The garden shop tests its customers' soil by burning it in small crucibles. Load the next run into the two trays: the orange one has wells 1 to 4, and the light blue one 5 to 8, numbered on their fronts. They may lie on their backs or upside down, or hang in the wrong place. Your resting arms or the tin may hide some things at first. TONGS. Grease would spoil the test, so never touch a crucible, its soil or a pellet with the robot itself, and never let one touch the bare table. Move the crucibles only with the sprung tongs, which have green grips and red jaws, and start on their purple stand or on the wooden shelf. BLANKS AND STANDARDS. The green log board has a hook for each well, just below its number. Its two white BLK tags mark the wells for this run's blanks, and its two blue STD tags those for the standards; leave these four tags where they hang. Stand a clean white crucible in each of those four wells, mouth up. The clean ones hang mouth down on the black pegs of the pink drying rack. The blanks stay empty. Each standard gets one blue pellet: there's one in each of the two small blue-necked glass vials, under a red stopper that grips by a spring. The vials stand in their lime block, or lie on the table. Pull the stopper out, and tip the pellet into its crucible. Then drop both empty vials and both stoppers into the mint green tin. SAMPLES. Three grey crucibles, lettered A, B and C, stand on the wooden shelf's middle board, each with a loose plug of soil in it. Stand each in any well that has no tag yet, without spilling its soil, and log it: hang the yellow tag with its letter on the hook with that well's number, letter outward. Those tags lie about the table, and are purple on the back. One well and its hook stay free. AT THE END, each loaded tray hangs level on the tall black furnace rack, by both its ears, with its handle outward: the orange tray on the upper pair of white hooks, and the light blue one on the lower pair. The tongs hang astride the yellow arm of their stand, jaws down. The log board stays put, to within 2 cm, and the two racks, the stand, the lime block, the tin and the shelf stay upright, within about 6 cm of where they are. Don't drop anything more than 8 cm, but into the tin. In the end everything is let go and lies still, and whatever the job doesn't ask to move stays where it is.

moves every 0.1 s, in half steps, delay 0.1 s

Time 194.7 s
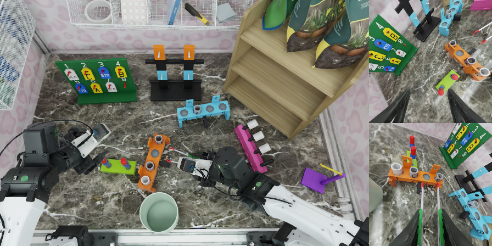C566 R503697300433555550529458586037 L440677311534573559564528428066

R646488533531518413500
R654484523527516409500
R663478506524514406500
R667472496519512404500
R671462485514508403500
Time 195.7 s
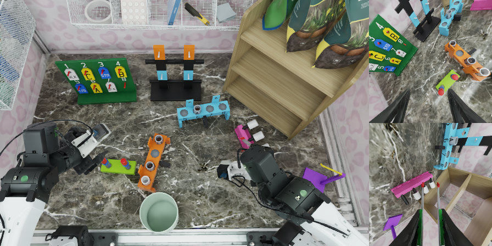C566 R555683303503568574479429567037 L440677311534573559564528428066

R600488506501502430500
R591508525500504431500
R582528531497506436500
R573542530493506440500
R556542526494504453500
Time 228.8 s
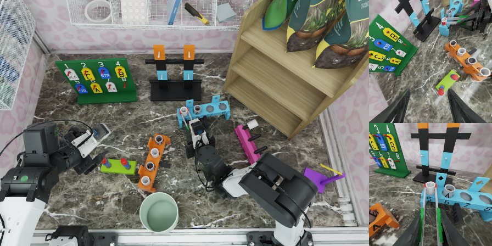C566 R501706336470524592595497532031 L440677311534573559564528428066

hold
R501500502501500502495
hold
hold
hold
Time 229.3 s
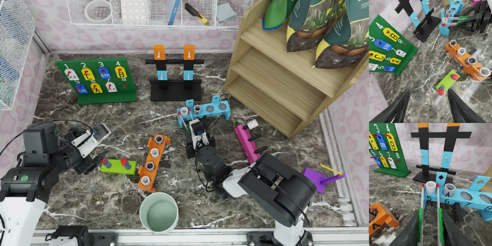C566 R501707335470524592595497532037 L440677311534573559564528428066

hold
hold
R502498499496500495500
R503498497492500492500
R503484497492500492500
R500460500496502495500
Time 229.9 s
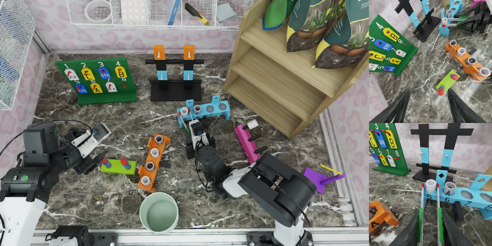C566 R501708335470526592595496532037 L440677311534573559564528428066

R508442492498504496500
R515438483498506496500
R516442476500506494500
R515452468498504490500
R523484467491494473500
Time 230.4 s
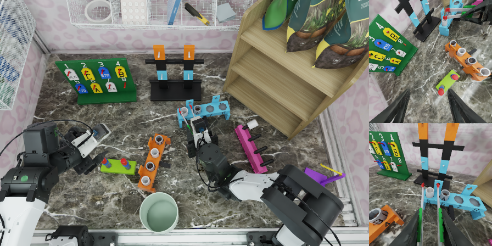C566 R502698334471526592595496532037 L440677311534573559564528428066

R532508467487486458500
R552508468483478438500
R566504466481472423500
R587492464479470413500
R594486461479466407500
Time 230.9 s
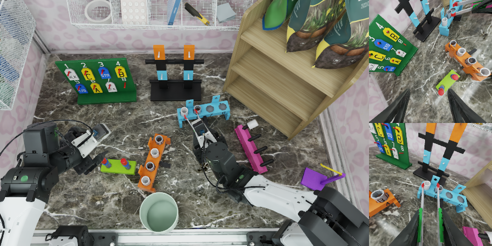C566 R510695327471539587587474541037 L440677311534573559564528428066

R598480460477466403500
R604482457477466401500
R609484455476468400500
R615482454476470400500
R618476456478470399500
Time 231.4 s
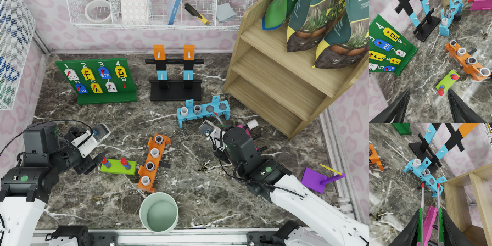C566 R528689323482559579556440557037 L440677311534573559564528428066

R621468459480472398500
R618462462481472402500
R613458464482472404500
R606464480483472405500
R599472494485472407500
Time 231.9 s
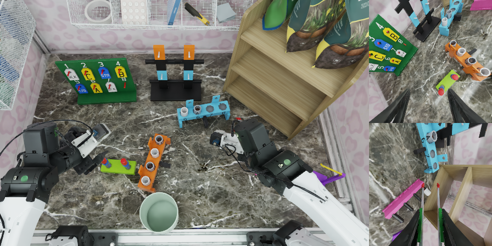C566 R549684318505569572507428569037 L440677311534573559564528428066

R590484523489476410500
R579494545492476412500
R572508553491480420500
R563512554492482428500
R550518542493488442500
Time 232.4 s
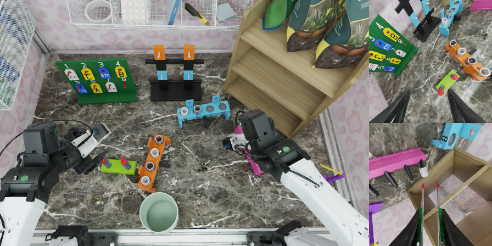C566 R563684323526567569467439572037 L440677311534573559564528428066

R541524531494492455500
R526522522496496469500
R516522517498498479500
R505526511497500486500
R499530503494500492500
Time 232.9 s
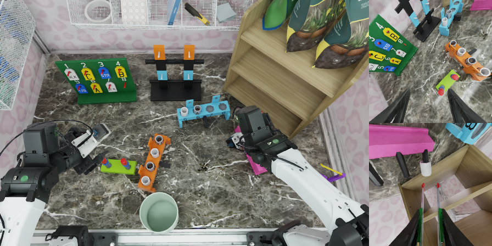C566 R569691331536563569449451571037 L440677311534573559564528428066

R499526498495500493500
R502520495
R502510495
R504504494
R503500492
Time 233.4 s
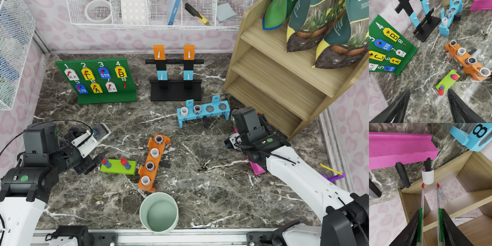C566 R568696333536563568449452571037 L440677311534573559564528428066

R504500490
R506500489496500495500
R506500489496500495500
R506500489496500495500
R506500489496500495500
R505498491
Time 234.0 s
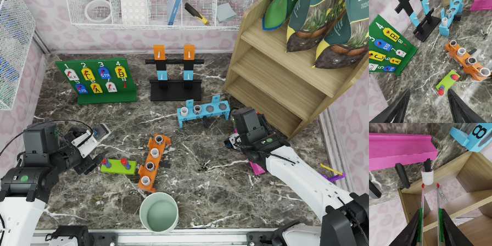C566 R568696332537563568448453571037 L440677311534573559564528428066

R504498494
R503496497
R502494499
R501494502
R501496502
